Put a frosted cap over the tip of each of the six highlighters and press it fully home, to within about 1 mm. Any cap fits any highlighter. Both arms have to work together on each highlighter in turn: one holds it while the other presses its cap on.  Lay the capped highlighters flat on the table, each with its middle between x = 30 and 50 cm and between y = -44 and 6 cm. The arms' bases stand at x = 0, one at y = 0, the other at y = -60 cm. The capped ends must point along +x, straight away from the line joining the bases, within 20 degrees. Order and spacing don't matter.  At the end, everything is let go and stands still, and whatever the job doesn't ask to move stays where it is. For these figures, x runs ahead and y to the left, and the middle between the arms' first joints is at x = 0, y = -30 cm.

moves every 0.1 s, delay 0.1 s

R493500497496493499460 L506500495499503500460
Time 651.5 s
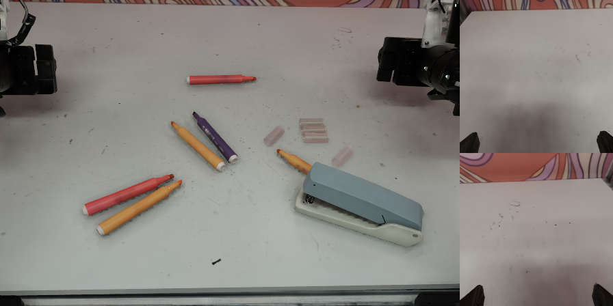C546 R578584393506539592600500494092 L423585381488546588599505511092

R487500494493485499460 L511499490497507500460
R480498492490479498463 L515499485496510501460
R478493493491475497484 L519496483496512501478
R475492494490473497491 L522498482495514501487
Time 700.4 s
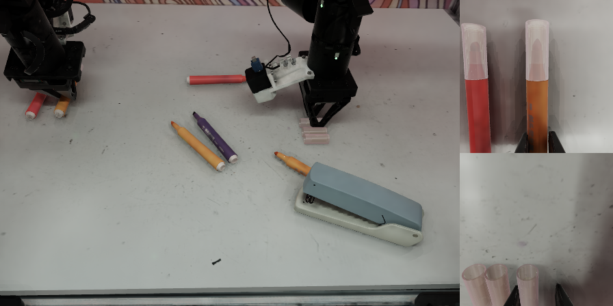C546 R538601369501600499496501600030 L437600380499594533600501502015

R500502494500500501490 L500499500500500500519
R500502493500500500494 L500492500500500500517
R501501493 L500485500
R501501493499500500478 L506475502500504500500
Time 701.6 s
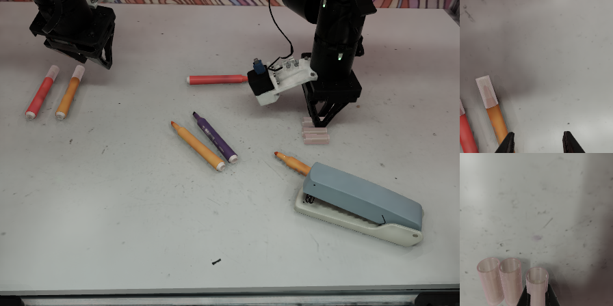C546 R539598366501600498495502600014 L454586387508593536594505466037

R477446517514492503490 L534502500498526501500
R479453516514492502490 L529501500498523500500
R488467513510494501490 L532499501499525500500
R496478510507497500490 L536498503500527500500
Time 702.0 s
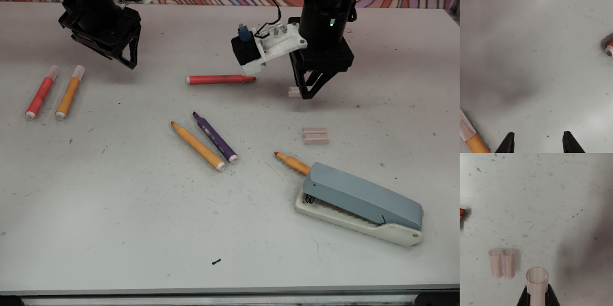C546 R531586369498600508488491599014 L462588388514593533584506446037

R500485508505498499490 L541498504500529499500
R500486508505499500490 L542499503500530499500
R499486508505499500490 L541499502499531499500
R498486509505499501490 L541498501499531499500
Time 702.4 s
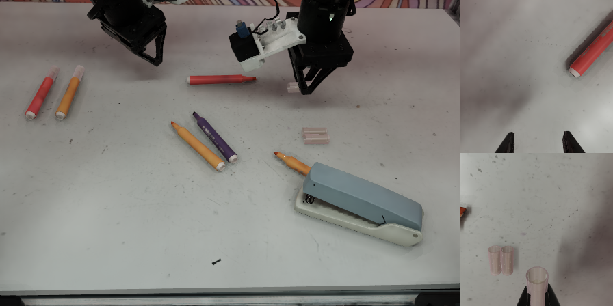C546 R532586369499600508487492599014 L473588392521593531570508429037

R498487508505499501490 L541497501499532499500
R498489506504499501490 L541497499499532499500
R499494503 L541497498499532499500
R499498501 L540498497498531499500
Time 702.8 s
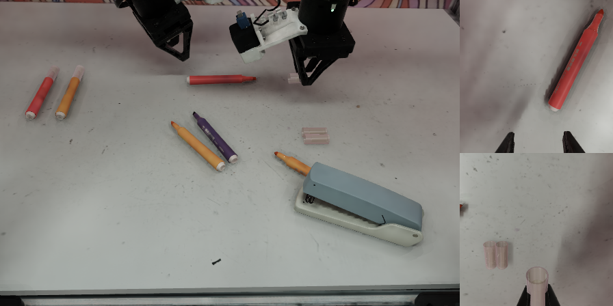C546 R532582371499599512486488598014 L484587396528592526547510412037

L528499493497523499500
L525500491497522499500
L522501489496520499500
L523500493496519498500
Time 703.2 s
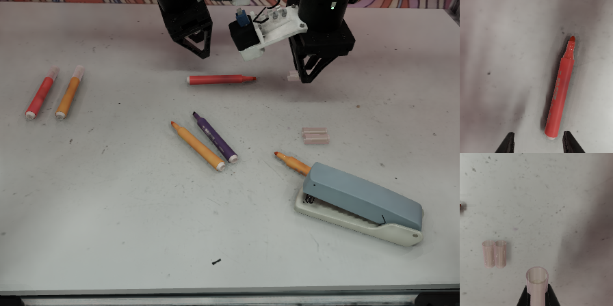C546 R531582371499599513486487598014 L494587398533592520524512404037

L518506490495515499500
L510510487494511499500
L505512486493507500500
L505511488493505499500
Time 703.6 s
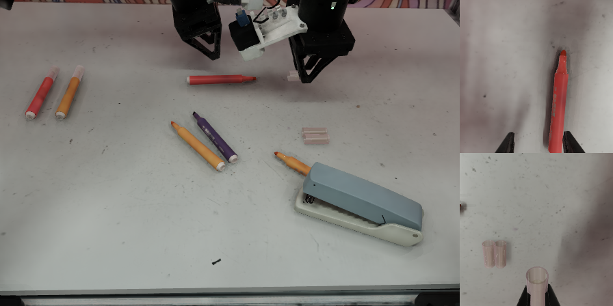C546 R531582371499599513486487598014 L497589398534593515514510402037

L506509489494504499500
L506508490494504499500
L506507490495504498500
L507505491495504498500
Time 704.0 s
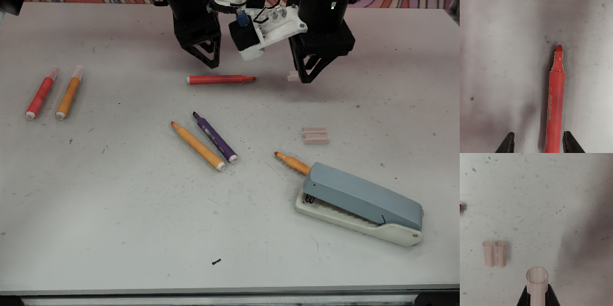C546 R531582371499599513486487598014 L497592398532594512513508401037

L506503491495504498500
L506502491496504498500
L506500491496503498500
L506499490496503498500
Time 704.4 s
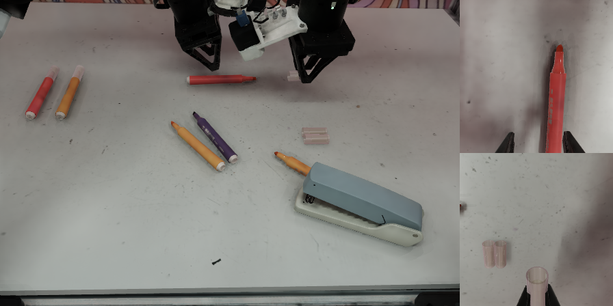C546 R531582371499599513486487598014 L497593398532594511513507401037

L506499490496503498500
L505499492497503498500
L503500494498502498500
L501501497
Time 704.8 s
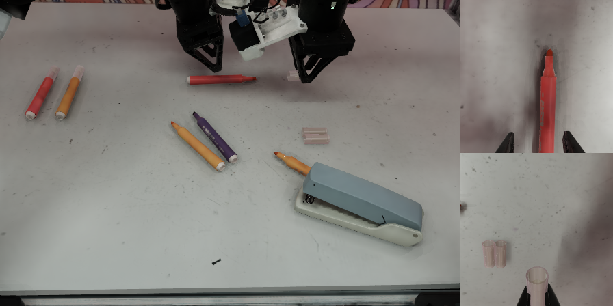C546 R531582371499599513486487598014 L499593396534594508510505401037

hold
hold
L498501500
L498501500
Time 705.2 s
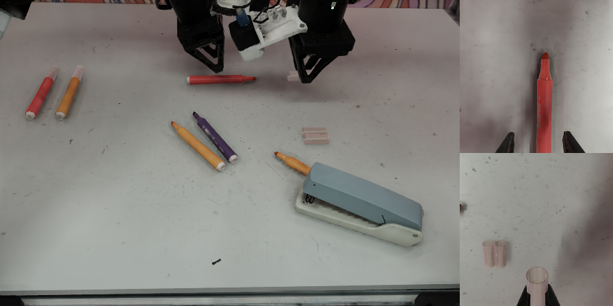C546 R531582371499599513486487598014 L499593395535593507510504401037

L498502500
L498502500
L498502499
L499501500
hold
L501498502
L501497502
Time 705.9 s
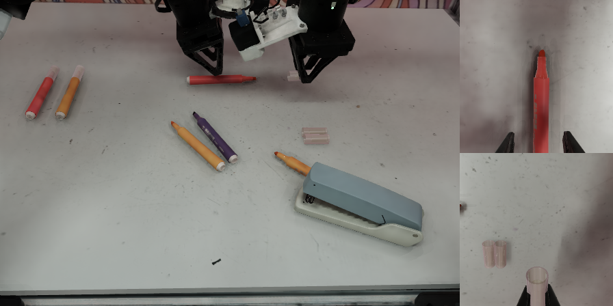C546 R531582371499599513486487598014 L499594395534594506510503401037

L500504501500500500500
L499511500499501501500
L498518499498501502500
L497525497496501502500
L497526496495500503500
L498523495495500503500
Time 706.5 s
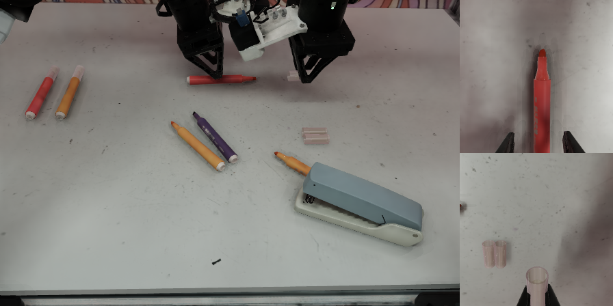C546 R531582371499599513486487598014 L499598395533594504509502400037

L499514496497500502500
L499507498
L499504499499500500481
L499504499499500501481
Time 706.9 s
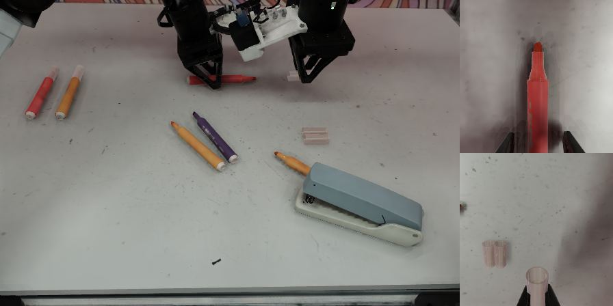C546 R531582371499599513486487598014 L498600394533595503509500400033

L499504499499500501490
L499504499
L499504499
L499504499
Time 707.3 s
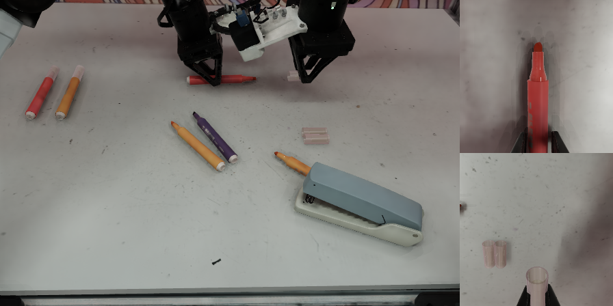C546 R531582371499599513486487598014 L498601394532595503509500400019

L499503499499500500481
L499501500500500500481
L499500499500500500486
L500500499500500500486
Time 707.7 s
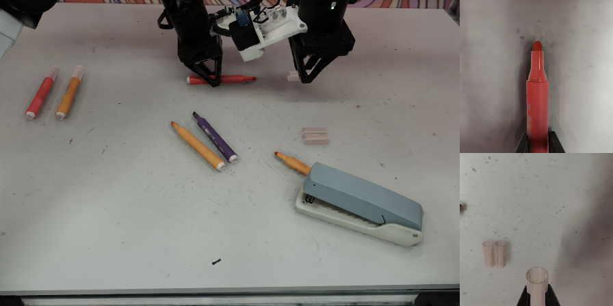C546 R531582371499599513486487598014 L498601394532595502509499400015

L500501499500500500486
L500489499
L499477499
R494500506506496501490 L497469494497497500490
R488499512512491502490 L496462491495495499490
R483497517518487504490 L493463481490489498490
R481490523523485506490 L490463472486484496490
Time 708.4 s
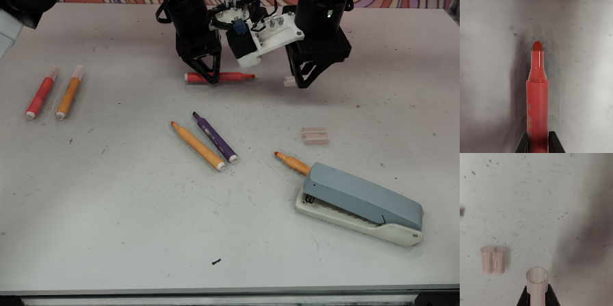C546 R529586371497599516480484597014 L497598391530595497511493401014

R480483529527484508490 L487461467484480494490
R478479533529484509490 L486458465484478493490
R476480534529484510490 L487458467485477491490
R475480534528483511490 L489460467484477490490
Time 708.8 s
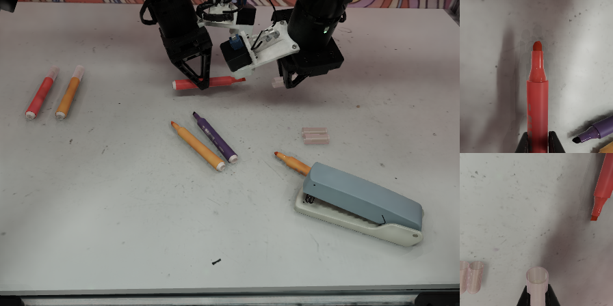C546 R525586375487594533467465588014 L492593380534593486528476407014

R474479534528483512490 L490463467484477489490
R472476534528483514490 L492464468485477488490
R471473535528483516490 L492465468485477487490
R470470535528483517490 L494464470486477486490
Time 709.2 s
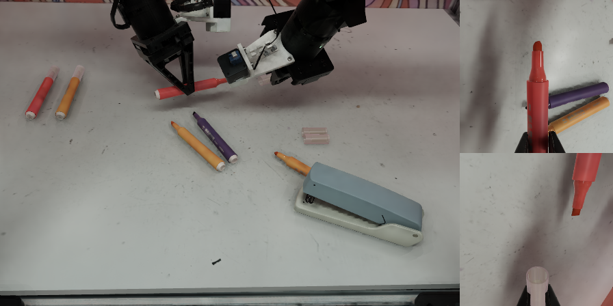C546 R520587379475586544458449576014 L488589370542588478543459420014

R477469530523488514490 L499468483492483488490
R476469526522489514490 L497471491494485489490
R473471522521489515490 L495474496496486490490
R474476514517491512490 L494479496497489492490
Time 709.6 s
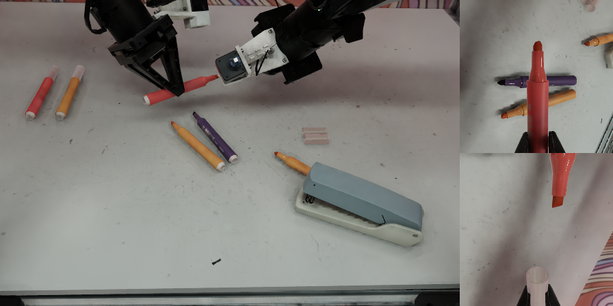C546 R514585383460575552456434561014 L485585363553582477552447433014

R476478508514494509490 L497479499499492494490
R479480506510497507490 L503480501502496495490
R481483503508499506490 L504482501502497495490
R485484503507500505490 L504482500502498496490
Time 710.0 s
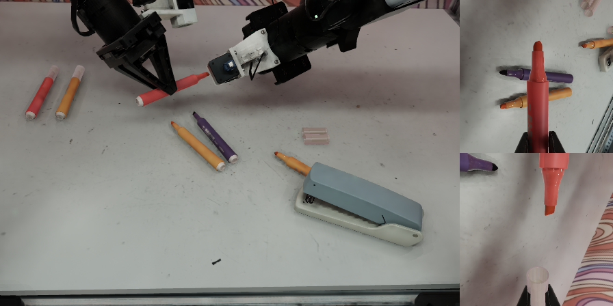C546 R508583383451568554456427552014 L483584363557579478556444439014

R488486504506501505490 L504482499502498496490
R490486505506503505490 L503484500502499497490
R490485505506503505490 L502490499
R492485506506503504490 L501497499
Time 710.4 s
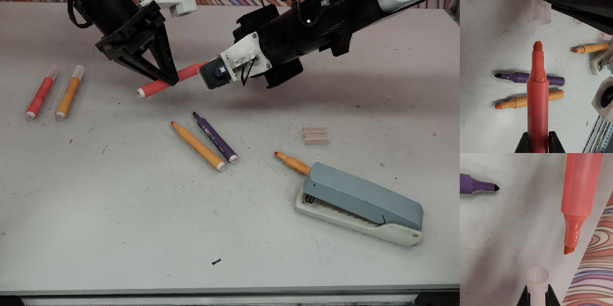C546 R505584381450568554455427551014 L484579363559578481555443438014

R494485508505504504490
R496484510505504505490 L499502499
R497484510505504505490 L499502500
R497484510505503505490 L499502500
